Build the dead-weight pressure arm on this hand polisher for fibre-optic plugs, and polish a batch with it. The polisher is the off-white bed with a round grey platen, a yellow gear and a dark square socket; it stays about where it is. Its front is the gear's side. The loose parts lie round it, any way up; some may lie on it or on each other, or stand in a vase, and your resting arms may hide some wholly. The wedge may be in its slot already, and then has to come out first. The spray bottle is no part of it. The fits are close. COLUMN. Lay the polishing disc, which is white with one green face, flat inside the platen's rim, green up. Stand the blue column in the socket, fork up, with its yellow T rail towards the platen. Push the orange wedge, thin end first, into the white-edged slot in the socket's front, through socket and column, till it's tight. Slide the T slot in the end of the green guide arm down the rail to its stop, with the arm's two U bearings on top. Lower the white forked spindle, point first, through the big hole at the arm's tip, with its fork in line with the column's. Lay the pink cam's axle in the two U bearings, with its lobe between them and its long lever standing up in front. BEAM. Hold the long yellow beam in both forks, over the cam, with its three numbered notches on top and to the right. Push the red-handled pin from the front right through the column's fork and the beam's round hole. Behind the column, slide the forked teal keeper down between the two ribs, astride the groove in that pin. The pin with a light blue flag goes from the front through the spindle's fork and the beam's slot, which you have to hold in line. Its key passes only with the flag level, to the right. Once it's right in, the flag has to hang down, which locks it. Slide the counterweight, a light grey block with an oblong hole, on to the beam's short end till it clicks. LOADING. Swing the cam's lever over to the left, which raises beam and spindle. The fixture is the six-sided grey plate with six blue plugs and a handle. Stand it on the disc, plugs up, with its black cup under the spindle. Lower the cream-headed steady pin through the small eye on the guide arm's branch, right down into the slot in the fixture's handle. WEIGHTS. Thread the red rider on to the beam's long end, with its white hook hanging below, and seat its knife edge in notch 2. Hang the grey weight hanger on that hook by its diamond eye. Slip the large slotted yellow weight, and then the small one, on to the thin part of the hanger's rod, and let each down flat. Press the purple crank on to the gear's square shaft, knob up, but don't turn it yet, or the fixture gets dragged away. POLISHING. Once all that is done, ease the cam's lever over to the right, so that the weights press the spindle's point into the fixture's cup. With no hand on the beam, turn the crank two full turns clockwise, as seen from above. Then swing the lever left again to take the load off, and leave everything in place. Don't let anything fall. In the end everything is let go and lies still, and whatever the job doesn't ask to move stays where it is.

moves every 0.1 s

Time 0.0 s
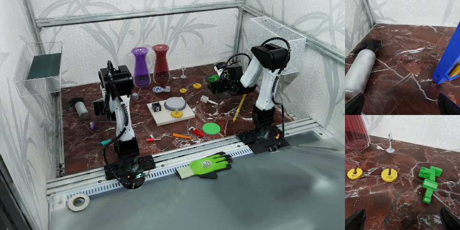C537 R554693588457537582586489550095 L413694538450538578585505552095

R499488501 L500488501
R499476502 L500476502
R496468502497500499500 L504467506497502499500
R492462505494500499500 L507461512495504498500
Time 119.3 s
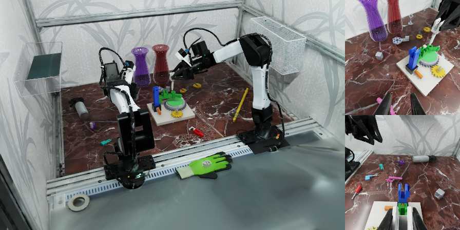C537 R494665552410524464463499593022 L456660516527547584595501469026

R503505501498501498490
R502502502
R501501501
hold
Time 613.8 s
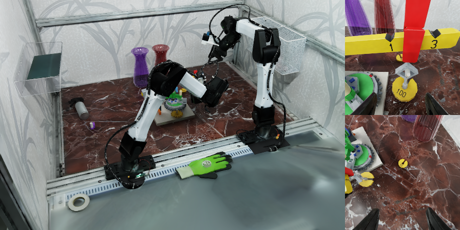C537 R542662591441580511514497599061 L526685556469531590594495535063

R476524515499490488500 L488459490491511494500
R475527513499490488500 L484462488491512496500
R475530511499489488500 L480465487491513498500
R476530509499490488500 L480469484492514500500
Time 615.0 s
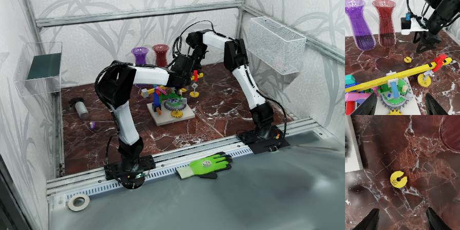C537 R515692599466594497481497598061 L502658539498542591600493505063

R486536491499490489500 L485487471501518505500
R490528492499492491500 L491489478501515504500
R497517494499495494500 L495493480501514504500
R502508496498497496500 L497498481501513504500
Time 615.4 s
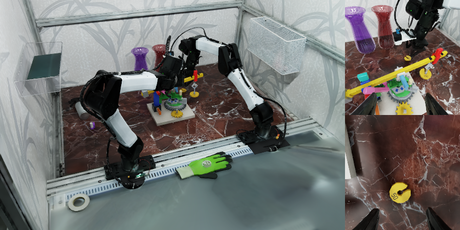C537 R511700598472596495474497597061 L497655533507540592600495495063

R504503497499498497500 L496499481501513504500
R503504497498499497500 L497496484502511503500
R504506496498499497500 L499494486502510502500
R504506496498499498500 L500496488502509502500
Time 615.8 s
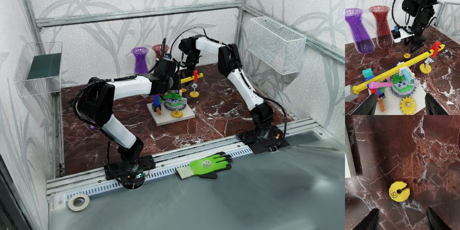C537 R511700598473596496474497596061 L494655529511539592599497489063

R503505497498499498500 L500497488502509502500
R503505497 L499497488502508502500
R502504498 L499495488502508502500
R501502499 L501495491502507501500
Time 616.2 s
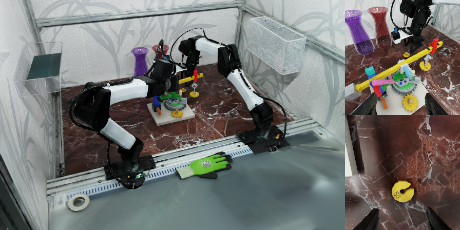C537 R512701597475597493473500596061 L493655526515537592599499485063

L502496493501506501500
R499498501 L504498495500506501500
R499498501 L504498496500505501500
R499498501 L503497496500505501500
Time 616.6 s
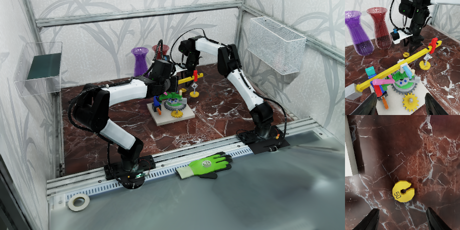C537 R512702597475597493473500596061 L493655526516538591599500483063

R499498501 L504497496500505500500
R499498501 L503497496501504500500
R500498500 L502497497
R499498501 L501499499
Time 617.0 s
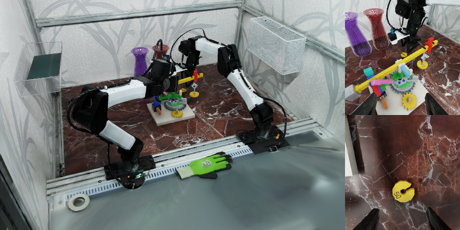C537 R512702597475597493473500596061 L493654525519537591598500480063

R500498500
hold
hold
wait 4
R498506500
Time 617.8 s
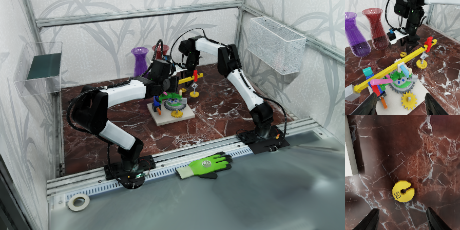C537 R512702597475597493473500596061 L493655525520537591598500479063

R496513500
R496513500
R494513501
R492511501
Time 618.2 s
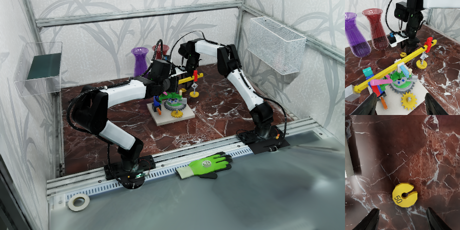C537 R512706597476597492473501596061 L494655525520537591598500479063

R491511501
R492510500
R493510500
R494511500
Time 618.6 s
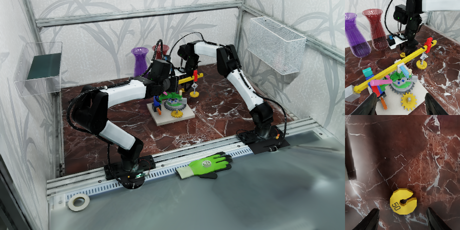C537 R511708597475597493472500596061 L494654525520537591598500479063

R494511500
R494512500
R495512499
R496511498
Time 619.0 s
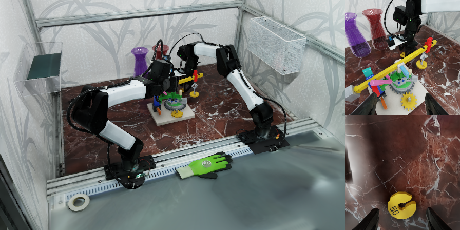C537 R510709597474596493472499596061 L494655525520537591598500479063

R497509498
R498509498
R498508498
R497506499
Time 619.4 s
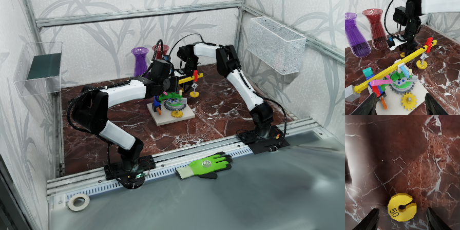C537 R510710597474596493472499596061 L494655525520537591598500479063

R498505499
R498505499
R500505499
R501505500
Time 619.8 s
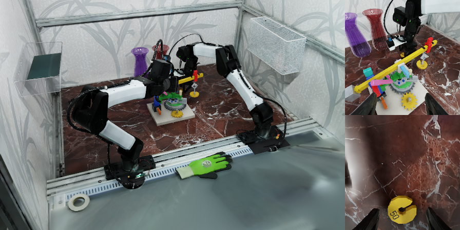C537 R509710597474596494473499596061 L493655525519537591598500479063

R501505500
R501505499
R501503500
hold
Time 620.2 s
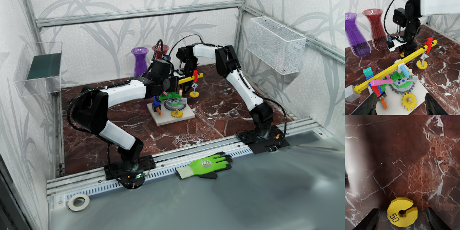C537 R510711597475597493473500596061 L493655525519537591598500479063

hold
R500499500500499500460
R500499500500499500460
R500499500500499500460
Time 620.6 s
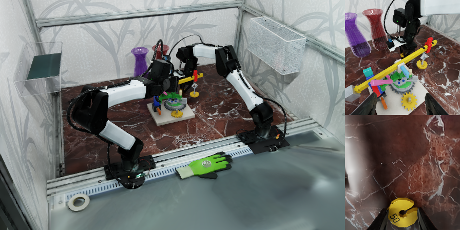C537 R510711596475597493473500596038 L493655525519537591598500479063

R500499500500499500463
R500499500500500500463
R500499501500500500463
hold
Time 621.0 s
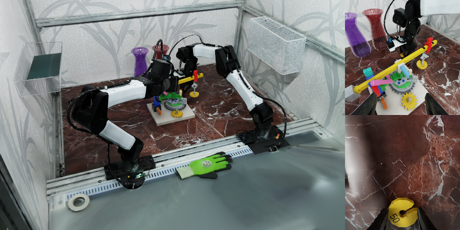C537 R509711597475597493473500596038 L493655525519537591598500479063

hold
hold
hold
R500494501 L500498502500498495495
R499489501 L501496504500497490495
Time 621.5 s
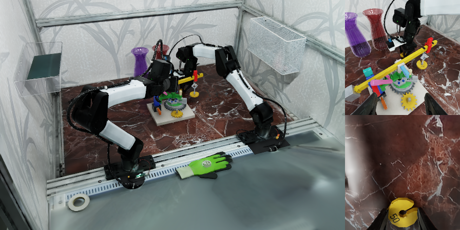C537 R509711597475597493473500596038 L493655525519537591598499480060

R495475502501501502490 L501494507500495484500
R492463502502503504490 L503492508501494479500
R493467500501503504490 L504493506501496482500
R486468498501506508490 L505493506501496481500
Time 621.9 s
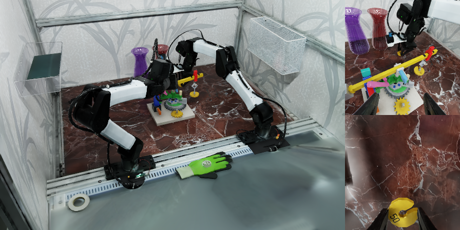C537 R507703600472596497474495596038 L493653527519534592598484486059

R479468497501508512490 L504492506500496479500
R476467496502508514490 L505492506500497481500
R469452498505509519490 L505492506500497480500
R463436501507510524490 L506492506501498478500
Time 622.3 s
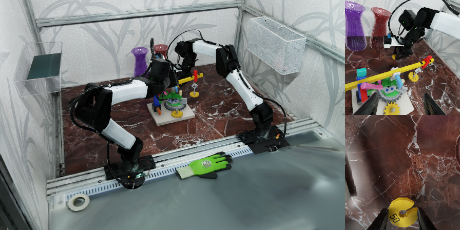C537 R504702598466594498482496598038 L493652529519530593594468492059

R465436503508509523490 L505492505501498481500
R465435501507509526490 L505492505501498479500
R466438497506509527490 L506490506500498478500
R471446497505507523490 L505492505500499481500
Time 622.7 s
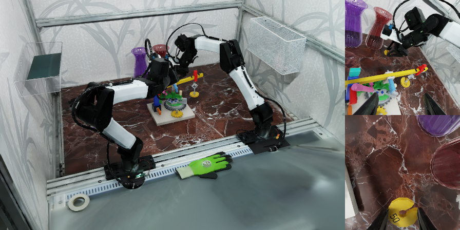C537 R497691597452587505493490599038 L494650531520527594587451496059

R469438496506507526490 L505492505500499480500
R468432493506507529490 L506490505501499478500
R475438492505505526490 L505492504501500481500
R474431489506504528490 L505492505501500480500
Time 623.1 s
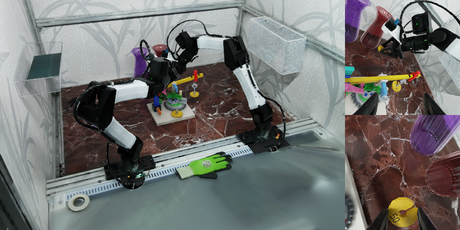C537 R491683594439578511502488599038 L494648533520523595577436499059

R475428487506504530490 L505491505501499479500
R480436486504503527490 L505492504501500481500
R481431482504502529490 L505492504500500480500
R483428480504501530490 L504491505500500479500
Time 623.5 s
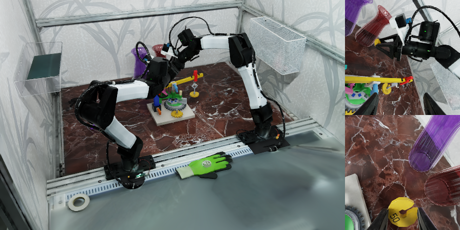C537 R488674590427567514509489599038 L494647535521518596564423501059

R487433479504500528490 L504492504500500481500
R488429475504499529490 L504491504501501481500
R491428472504498530490 L504490504501501480500
R494432471504498528490 L504491504501501481500
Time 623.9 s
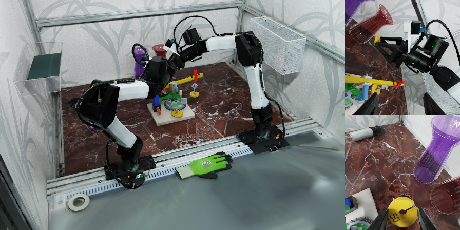C537 R487665582416553514512494599038 L493645537521514597550413502059

R497431468504497529490 L505492504501501481500
R500431465504496529490 L504492503501502481500
R503433463504495528490 L504492503501502481500
R507434461504494528490 L503492503501502481500
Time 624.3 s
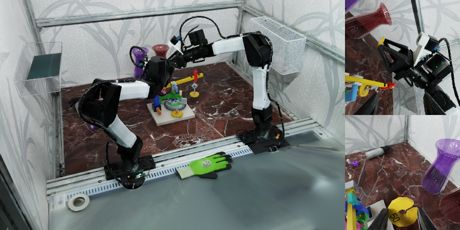C537 R488656573408537512512498599038 L493643538522510597534406502059

R510435459504493528490 L504491503501502481500
R513438456503493528490 L504492503500502481500
R509445467504494523490 L504493502500502485500
R510448469504494522490 L504493501500503486500
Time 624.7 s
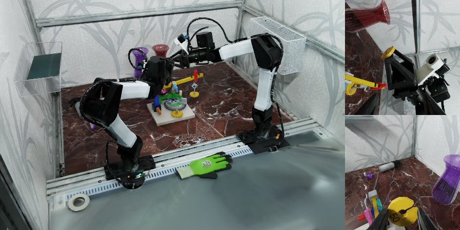C537 R491648563403522508509502600038 L493641539522507597518402503059

R512452471505494520490 L504493501501503487500
R515458469504494518490 L504494501501503488500
R514458470505494517490 L504495501501503489500
R512459473505495516490 L504496501501503491500
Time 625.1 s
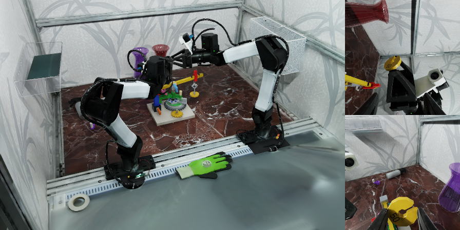C537 R494644557401513504505505600038 L493640540522504597508400502059

R511463476505495515490 L504496501501503492500
R510466480505496514490 L505497500500503494500
R509470484505497512490 L504495501500503489500
R507471487505498510490 L503493502501503483500
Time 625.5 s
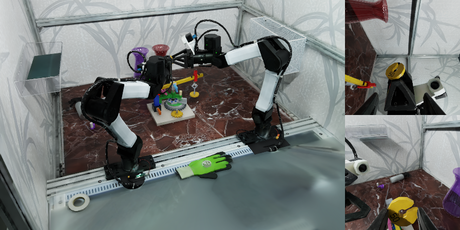C537 R496642554400508502503506600038 L493639540522502597499400502059

R506472489506498509490 L503493502501503484500
R506473489506498509490 L503492502501504482500
R506473490506498509490 L503490502501504479500
R506474490506498508490 L503491502501504482500
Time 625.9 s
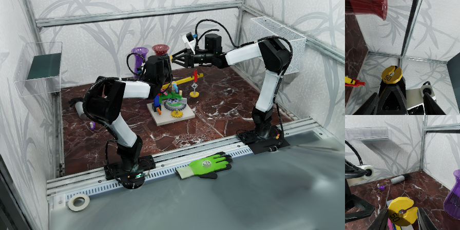C537 R496640553400505501502505600038 L492637542522497598482402501059

R505477492505499507490 L504495500501504488500
R503484494504499505490 L505497499501504493500
R501493498502500503490 L505498499501504497500
R500501500 L505498499501503498500
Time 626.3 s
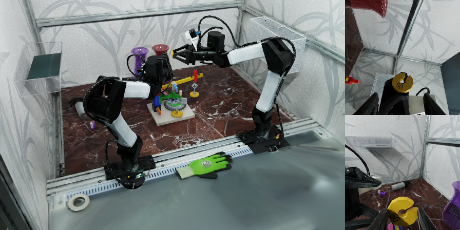C537 R497634551400499500500500600038 L492636542522495597475403501059

R500503501 L505498499500503499500
R500503501 L504499499
R500502501 L503499499
R500502501 L502499500
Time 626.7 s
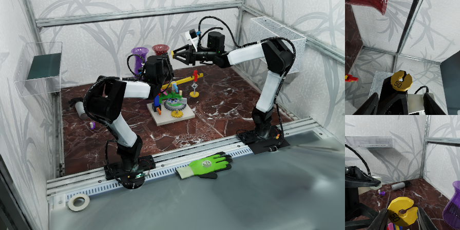C537 R497635551400499500500500600038 L493636542524495597474403501059

R500501501
R499501501
hold
hold
hold
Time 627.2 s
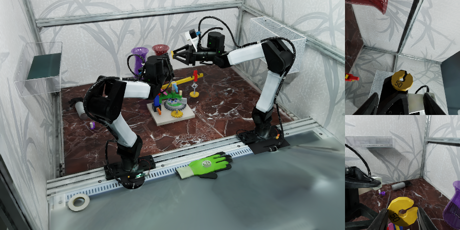C537 R497635551400499500500500600038 L493637542525495597474403502059

hold
L500498500
L500497500
L500497500
L500497500
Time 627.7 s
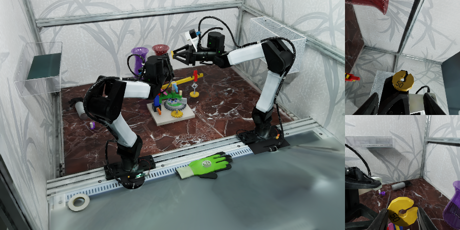C537 R497635551400499500500500600038 L493637542525496597475403502059

L501497504
L501497507
L502497510501500501500
L502498511
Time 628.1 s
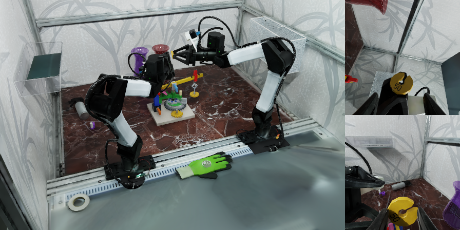C537 R497635551400499500500500600038 L494636544525496597475403503059

L503498511
L503496511
L503494511503501501500
L502494510504501501500
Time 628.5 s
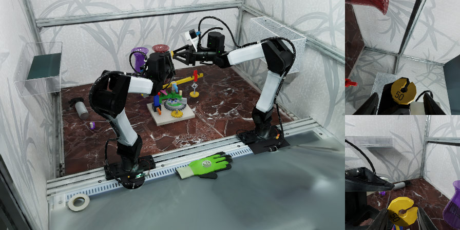C537 R497635551400499500500500600038 L494637547525497597475403503059

L502494508504501501500
L502494506503501501500
L502493506503501501500
L502493507503501501500
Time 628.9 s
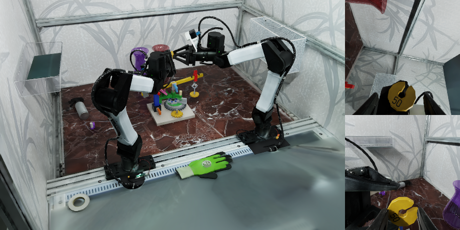C537 R497635551400499500500500600038 L495636549525496597475403503059

L502495508503501502500
L502497506502500502500
L501496503503500502500
L500496501
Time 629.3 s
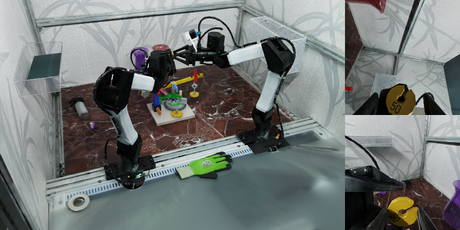C537 R497635551400500500500501600038 L496636551526496597476403503059

L500497501
L500497501
L500498501
hold
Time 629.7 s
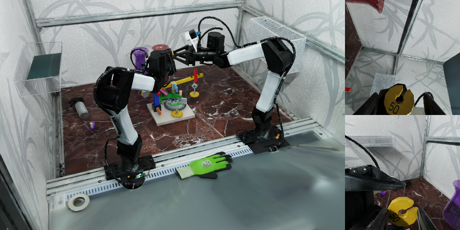C537 R497635551400500500500501600038 L496635551526495597477403501059

hold
hold
hold
hold
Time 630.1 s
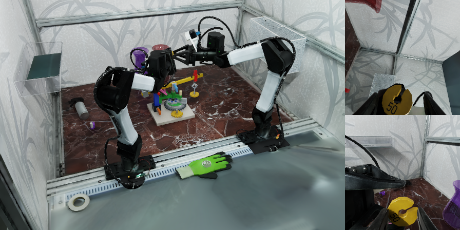C537 R497635551400499500500500600038 L496635551526494596477403500059

L500502500
L500502500
L500502501
L501502502
L501502502500500499460
L501500501500501499460
L500498500500501499461
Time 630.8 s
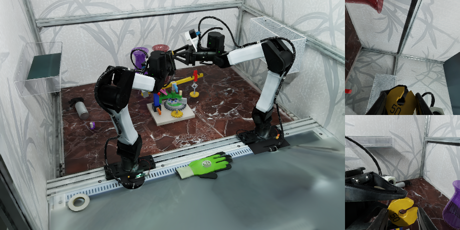C537 R497635551400499501501500600038 L496636552526495596478403500038

L500498500500500499463
L500498500500500499463
L500498500500500499463
L500498500
L500498500
L500498500
L500498500
L500498500
L500498500
L500498500
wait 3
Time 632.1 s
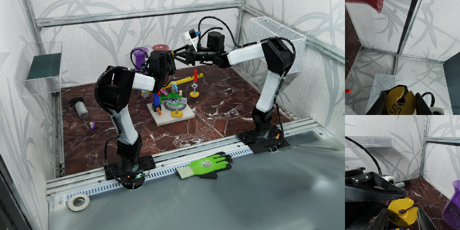C537 R497635551400499501501500600038 L496635552526495596478403501038

hold
hold
R501501500500500500515
R501500500500500500515
R500501500500500500514
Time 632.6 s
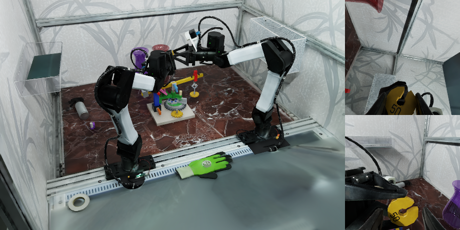C537 R497635551400499501501501600051 L496635552526495596476403501038

hold
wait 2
R504500501
R507500503
R510500502
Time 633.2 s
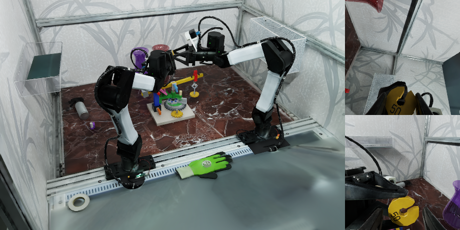C537 R497635551400499500500501600051 L496635552526494596476403501038

R511501500
R516501500
R519501498
R520501497
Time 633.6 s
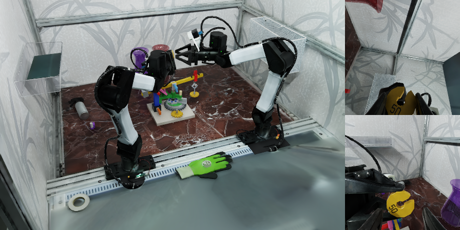C537 R500635552400499501501500600051 L496635552526494596477403501038

R515501496
R513502496
R512503497
R514504498
